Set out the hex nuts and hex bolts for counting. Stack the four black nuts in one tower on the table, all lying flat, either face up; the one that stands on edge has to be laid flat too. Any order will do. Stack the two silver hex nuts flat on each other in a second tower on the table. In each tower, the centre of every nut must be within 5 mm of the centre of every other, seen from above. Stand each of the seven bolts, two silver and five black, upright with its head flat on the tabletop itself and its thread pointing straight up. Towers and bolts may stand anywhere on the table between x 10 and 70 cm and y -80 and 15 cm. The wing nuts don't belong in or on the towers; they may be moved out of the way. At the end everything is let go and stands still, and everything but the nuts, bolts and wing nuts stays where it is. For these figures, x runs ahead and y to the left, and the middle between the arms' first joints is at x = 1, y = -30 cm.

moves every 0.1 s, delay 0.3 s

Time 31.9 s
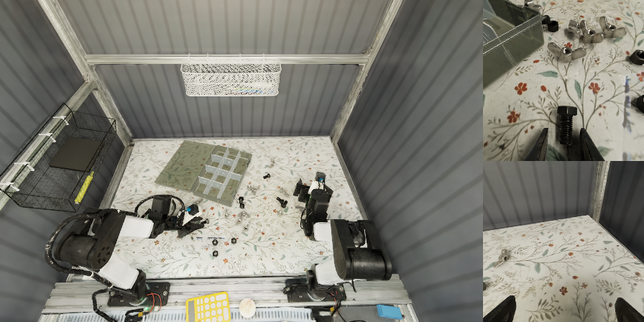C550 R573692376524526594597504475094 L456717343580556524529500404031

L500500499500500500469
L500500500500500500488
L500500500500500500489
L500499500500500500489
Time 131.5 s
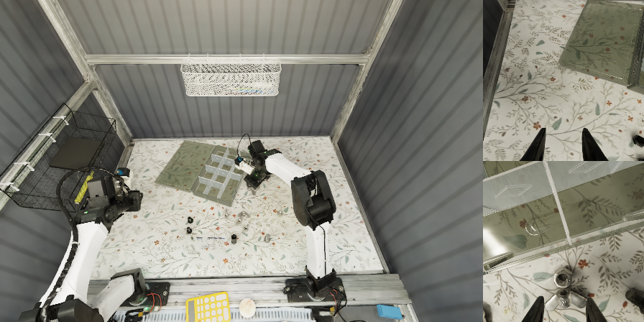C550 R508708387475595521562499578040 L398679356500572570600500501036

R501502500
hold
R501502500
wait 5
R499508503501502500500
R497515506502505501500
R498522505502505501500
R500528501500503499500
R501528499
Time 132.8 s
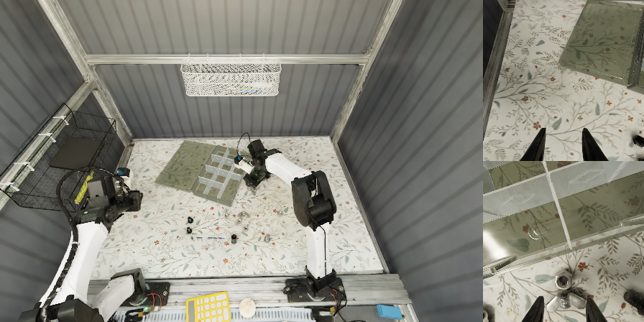C550 R507707387473594523563499578040 L398679356500572570600500501036

R502527500
R503526498498501498500
R504524497497501498500
R503520497497501498500
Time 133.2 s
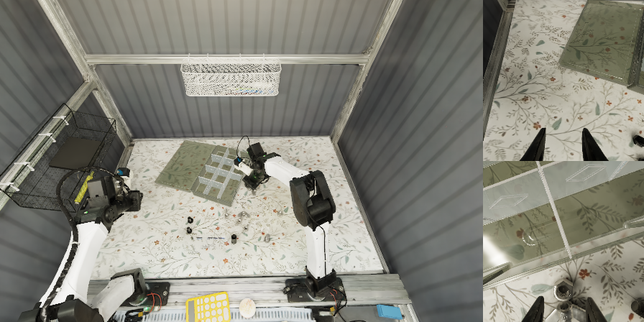C550 R506711388473593525564498576040 L398679356500572570600500501036

R504517497497501498500
R503515497498501498500
R503514497498501498500
R504514497498501498500
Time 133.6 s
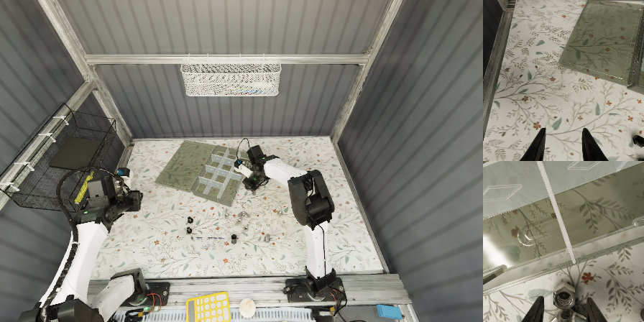C550 R506714387473593524564499576040 L398679356500572570600500501036

R504514497498501498500
R503513497498501498500
R502509498
R501503500
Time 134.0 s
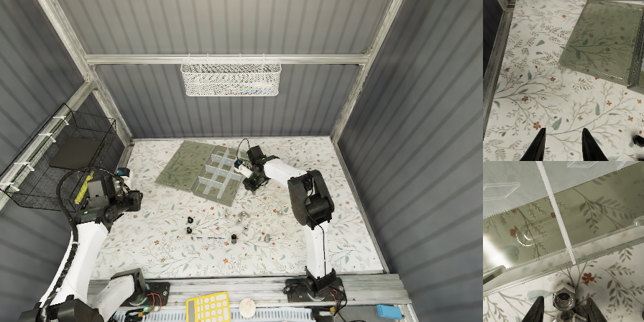C550 R506715387473593524565499576040 L398679356500572570600500501036

hold
hold
hold
hold
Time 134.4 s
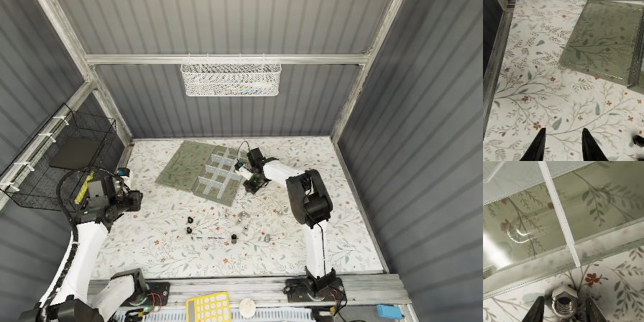C550 R507718387475594523565499576040 L398679356500572570600500501036

R500499500500499500461
R500499500500500500461
R500499500500500500479
R500499500500500500479
R500499500500500500479
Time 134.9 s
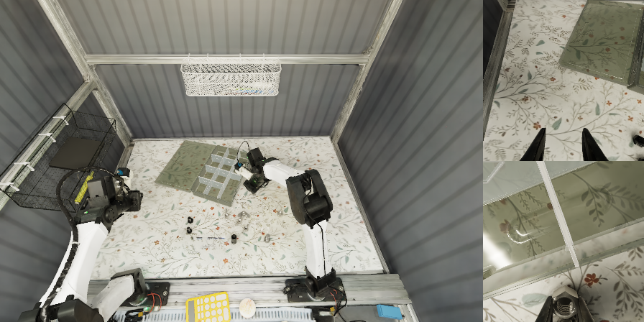C550 R507718387475594523565499576022 L398679356500572570600500501036

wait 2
R500487499
R501475499499500500490
R510458491498506499490
R518443485499513499490
R534447474502524501490
R545456468506533503490
R555483455504537502490
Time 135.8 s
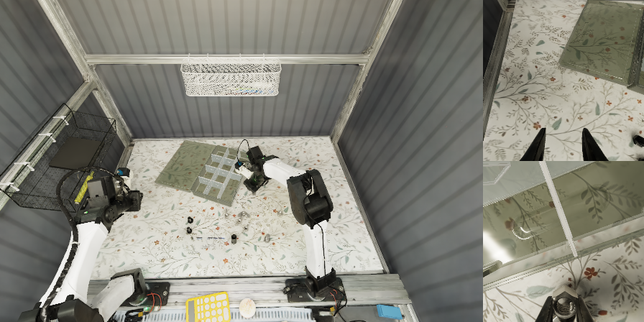C550 R508714385477595521567500574022 L398679356500572570600500501036

R558500456504538502490
R556510459504536502490
R552511461505533503490
R539511471505524502490
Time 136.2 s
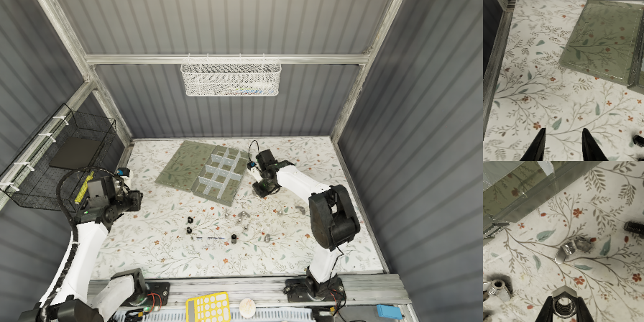C550 R520704370483595527584499554022 L398679356500572570600500501036

R529511478504515501490
R515506493504508500490
R508501501504504500490
R504495508505503501490
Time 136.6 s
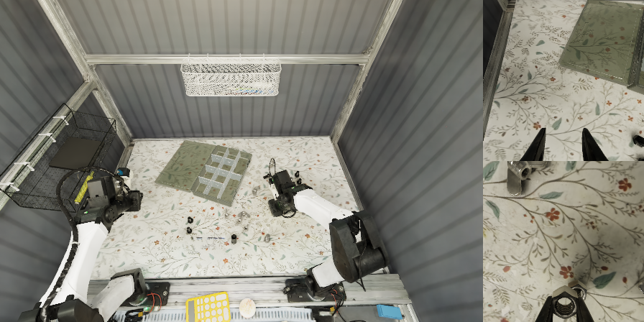C550 R536710353492595529596500528022 L398679356500572570600500501036

R503494508505502501490
R504495506504502501490
R504495505503502501490
R503496504503502500490
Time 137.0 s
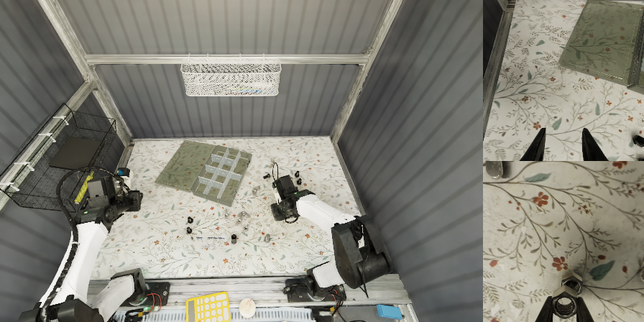C550 R538712351493595530597499525022 L398679356500572570600500501036

R501498502
hold
hold
hold
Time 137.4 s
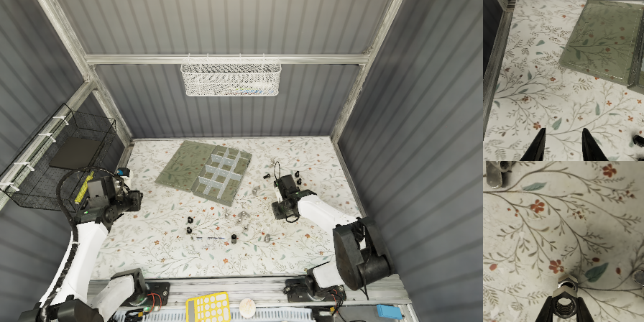C550 R539711352493594532597499523022 L398679356500572570600500501036

hold
R499503502
R499506503501500501490
R501509501
R501512498498500500490
R501509498
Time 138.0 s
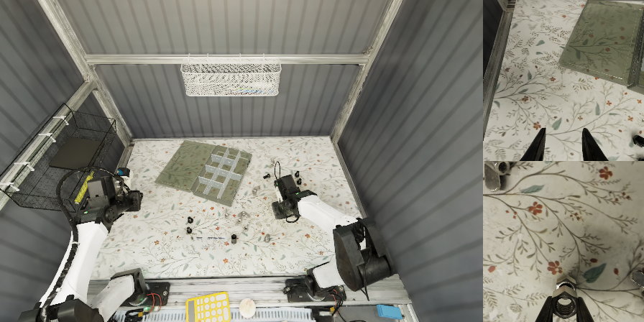C550 R539711353493594534597499523022 L398679356500572570600500501036

R500506501
R500505500
R500505500
R500505500
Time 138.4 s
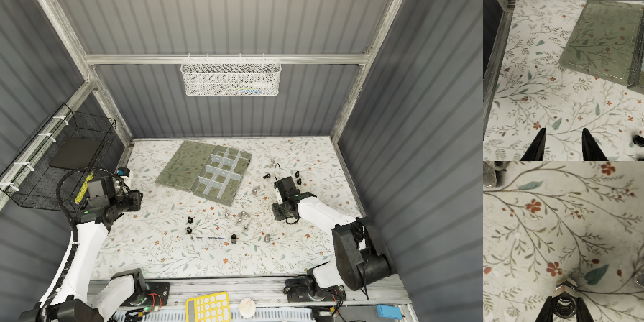C550 R539713352493594534597499523022 L398679356500572570600500501036

R500505500
R500504500
hold
hold
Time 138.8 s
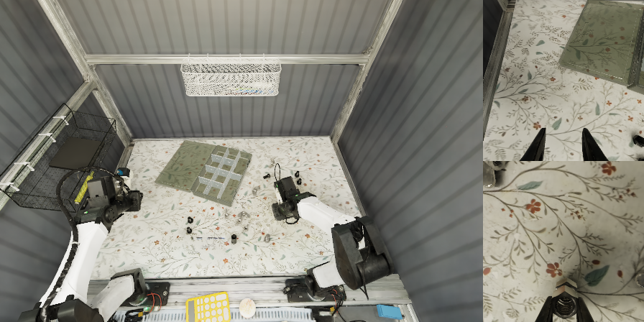C550 R539714352494594534597499523022 L398679356500572570600500501036

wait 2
R500499501501499500514
R500499501501499500514
R500499501501499500512
hold
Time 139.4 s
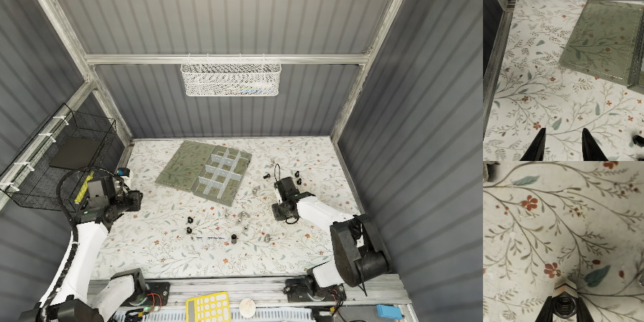C550 R539715352494594532597499522023 L398679356500572570600500501036

hold
hold
hold
hold
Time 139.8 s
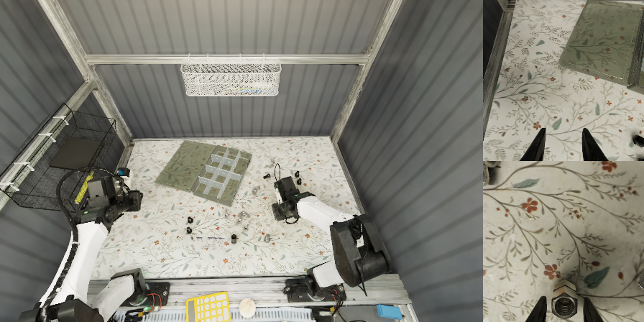C550 R539714353494594533597498522035 L398679356500572570600500501036

R501488496498500500500
R502477493497500500500
R500474505496480489500
R498475519496458480500
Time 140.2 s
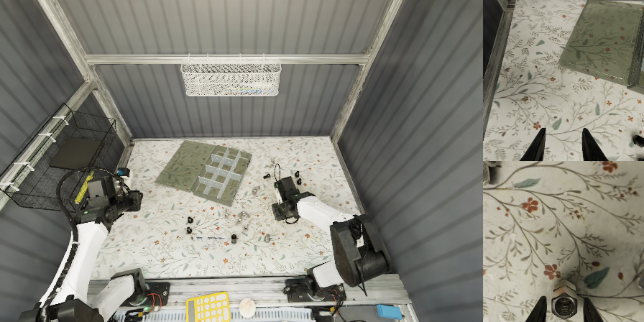C550 R539714353494594533597498523035 L398679356500572570600500501036

R495486531494442472500
R495496533490433468500
R495501533488431468500
R494500532486430469500
